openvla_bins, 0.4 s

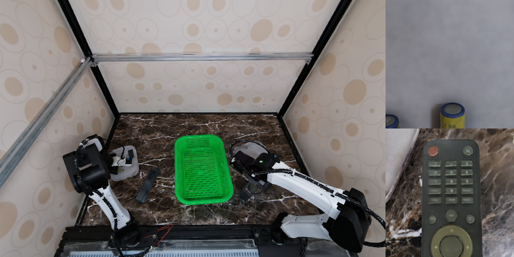R 299 212 778, 42 24 88, 65 59 -47, 73. L -414 226 937, 9 63 77, 16 76 -63, 26. Camera 881, 1 -65 -76

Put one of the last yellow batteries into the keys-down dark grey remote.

128 128 128 128 128 128 200 128 128 128 128 128 128 0
